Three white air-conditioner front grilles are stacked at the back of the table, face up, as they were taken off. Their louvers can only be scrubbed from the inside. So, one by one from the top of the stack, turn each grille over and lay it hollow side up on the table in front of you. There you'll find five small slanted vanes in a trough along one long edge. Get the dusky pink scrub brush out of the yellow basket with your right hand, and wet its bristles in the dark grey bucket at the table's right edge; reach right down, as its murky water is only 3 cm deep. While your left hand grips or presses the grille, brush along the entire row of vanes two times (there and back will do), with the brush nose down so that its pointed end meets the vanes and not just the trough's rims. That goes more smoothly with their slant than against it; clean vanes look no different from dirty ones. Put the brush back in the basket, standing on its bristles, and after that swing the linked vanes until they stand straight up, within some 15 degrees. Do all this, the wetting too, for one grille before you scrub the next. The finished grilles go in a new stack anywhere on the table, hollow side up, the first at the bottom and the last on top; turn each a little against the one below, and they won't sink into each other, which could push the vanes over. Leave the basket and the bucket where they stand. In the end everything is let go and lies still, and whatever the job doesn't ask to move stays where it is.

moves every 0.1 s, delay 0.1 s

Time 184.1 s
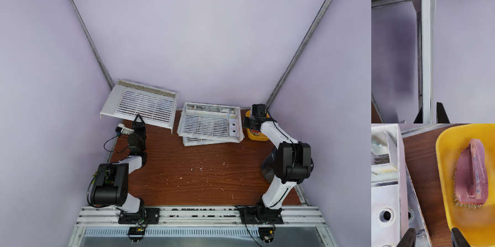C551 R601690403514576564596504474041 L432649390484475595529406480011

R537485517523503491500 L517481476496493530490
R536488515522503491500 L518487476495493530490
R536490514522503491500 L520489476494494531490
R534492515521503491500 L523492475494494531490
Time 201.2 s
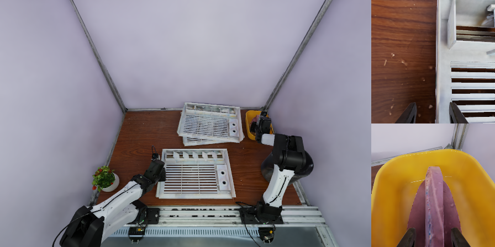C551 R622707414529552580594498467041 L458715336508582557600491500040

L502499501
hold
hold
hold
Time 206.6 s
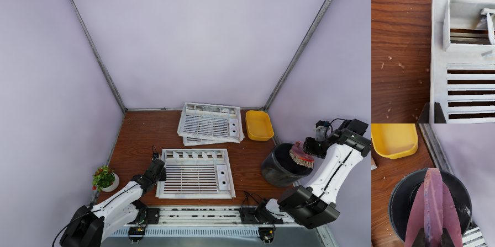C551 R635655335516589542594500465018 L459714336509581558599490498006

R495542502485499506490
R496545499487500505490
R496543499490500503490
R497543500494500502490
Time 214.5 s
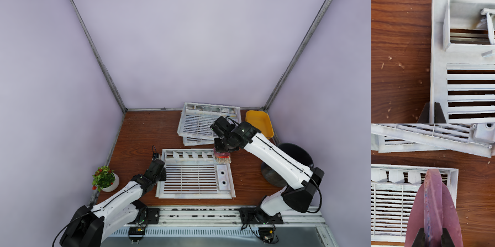C551 R540665345499593536600499506018 L459714336509581558599490498006

R480499513503499503490
R481498512503499503490
R482498511503500503490
R481499511503499503490
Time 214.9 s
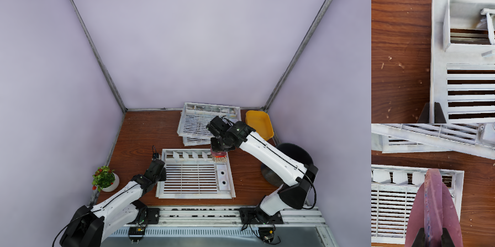C551 R537666347498593536600499507018 L459714336509581558599490498006

R481499511502499503490
R484499511502500502490
R486497510503500502490
R488497508503500502490
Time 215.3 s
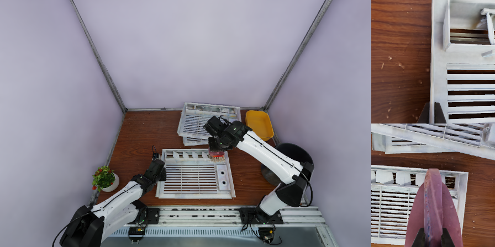C551 R535667347498593536600499508018 L459714336509581558599490498006

R490497508503500502490
R491497508503500502490
R491497508503500502490
R492497508502500502490
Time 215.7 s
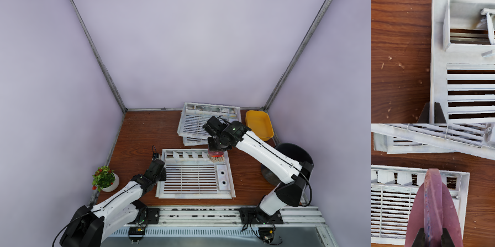C551 R534667348497593536600500508018 L459714336509581558599490498006

R494498506
R497499504
hold
hold
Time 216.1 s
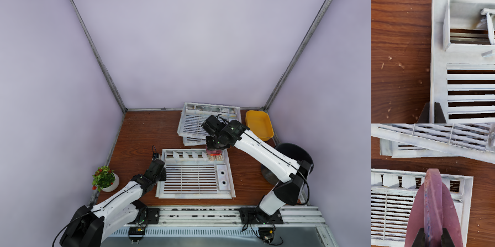C551 R532666349496593537600501508018 L459714336509581558599490498006

hold
R506510499501507496490
R511521498501514492490
R517532498502520488490
R521541497501524485490
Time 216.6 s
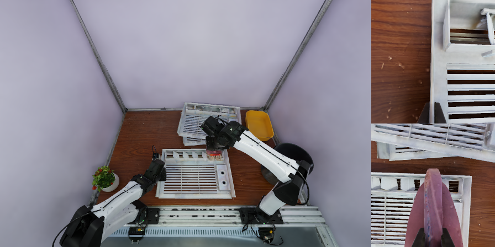C551 R533669349502592539600498499018 L459714336509581558599490498006

R520545498501522486490
R516544499502520488490
R509540499502515491490
R502535500502510493490
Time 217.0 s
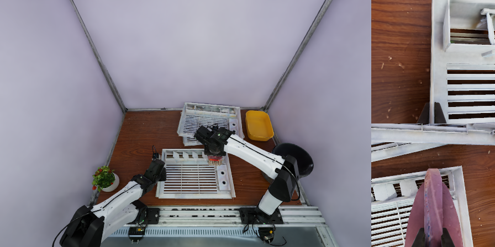C551 R536683348520591536597486481018 L459714336509581558599490498006

R488523500502505495490
R478513499501502497490
R468506498
R459504498500499502490
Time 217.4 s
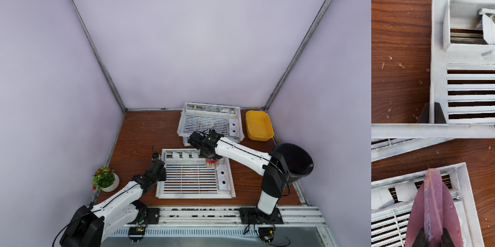C551 R532687349526589538596481477018 L458714337508581558600490499006

R453505495499497505490 L502500499
R451507493497496507490 L503500499
R456506493496495505490 L503500499
R464503494497494504490 L503500499
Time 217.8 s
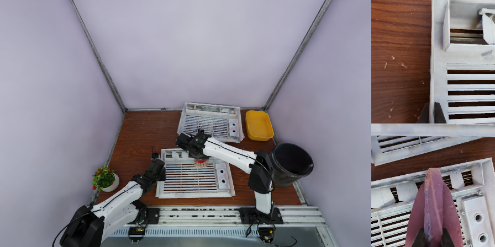C551 R516687350522589541597485481018 L458714337507581558600491501006

R458504494497493507490 L503500499
R452507492496491507490 L503500499
R454508492496490506490 L503500499
R460506494497490504490 L503500499
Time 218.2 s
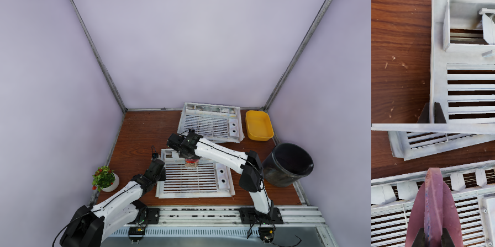C551 R503687350513590542599492487018 L458714337507581558600491501006

R457505495497488507490 L503500499
R448508494497485510490 L503500499
R452511493497482509490 L503500499
R459509496497481509490 L503501499
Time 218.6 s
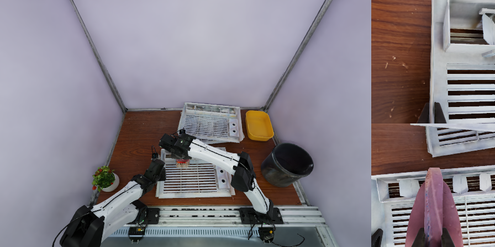C551 R491687349502590543600499498018 L458714337507581558600491501006

R460506499498481512490 L503501499
R455504500497480517490 L503500499
R455491499497485517490 L503500499
R455478498496490517490 L502500499
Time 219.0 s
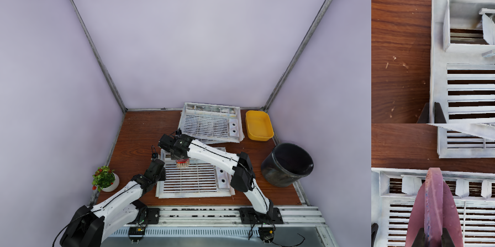C551 R490687350500590543599495509018 L457714337507581558600491501006

R471466497496493517490 L502500499
R502464495497495510490
R537476493496498499490
R551477493497499497490
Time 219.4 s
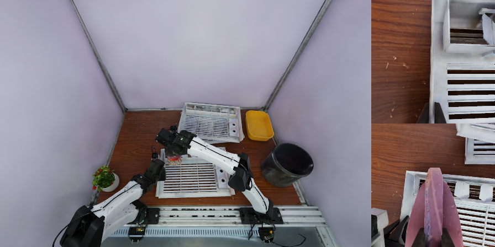C551 R482679349483590540598511515018 L457714337507581558600491501006

R556475497498500497490
R542481498
R539485497499500498490
R542492496498500496490
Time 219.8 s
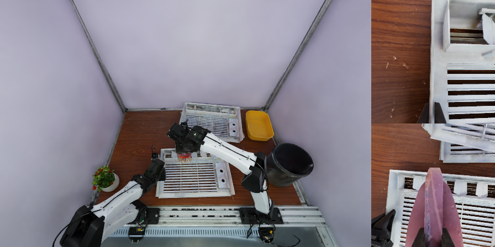C551 R496672350486590541599510512018 L457714337507581558600491501006

R550494495498500495490
R540491497499500497490
R541488498500500498490
R543489497499500497490
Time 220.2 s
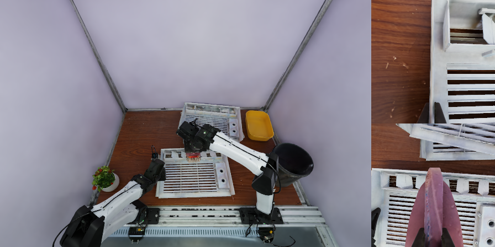C551 R507671350490591540599507510018 L457714337507581558600491501006

R547492495498500496490
R540493496499500497490
R536494494499499497490
R532496493498499496490
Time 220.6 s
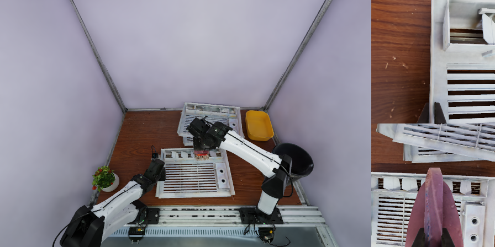C551 R518668351493591540600505508018 L457714337507581558600491500006

R530497494498499496490
R529497494498499497490
R526498493498499497490
R523498492498499497490
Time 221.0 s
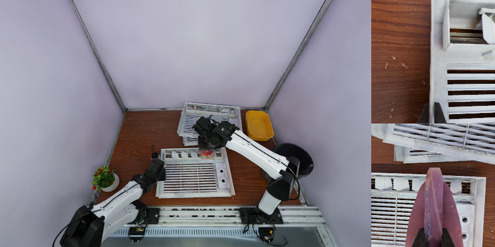C551 R524667351495591540600503507018 L458714337507581558600491500006

R520498492498499498490
R520500492497499497490
R520500492497499497490
R520499492498499498490
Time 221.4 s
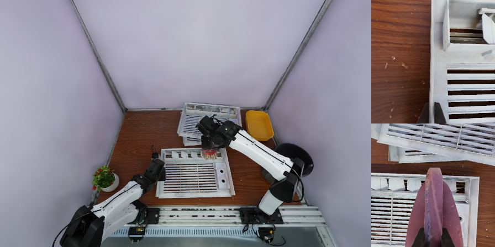C551 R527667351495591540600502507018 L458714337507581558600491500006

R517500492498499498490
R514500492498498498490
R511500493498498499490
R510500493498498499490
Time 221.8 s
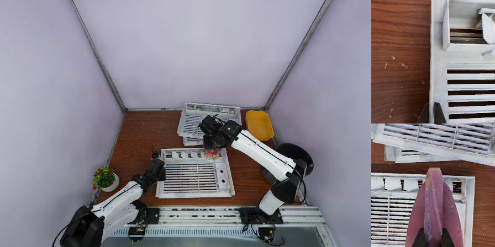C551 R529666351496591540600501507018 L458714337507581558600491500006

R510500493
R510500493
R508500493
R505500495
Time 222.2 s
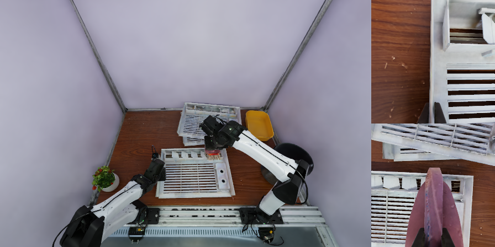C551 R531666350496592540600501508018 L458714337507581558600491500006

R502501497
R501502499
hold
hold
